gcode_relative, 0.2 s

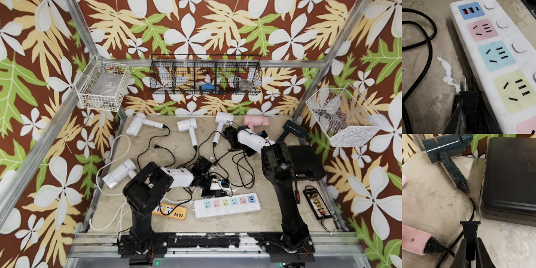R 448 -257 63, 24 -81 -54, -97 -26 -4, 13. L 209 -31 18, -18 -71 -68, -97 23 2, 26. Camera -108 68 887, 62 -1 -78, -1 -100 0

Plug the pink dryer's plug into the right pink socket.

T1 G91 G1 X0.0 Y0.0 Z0.0 A0.0 B0.0 C0.0 S0.0
T2 G91 G1 X-0.3 Y0.0 Z-0.5 A0.0 B0.0 C0.0 S24.2
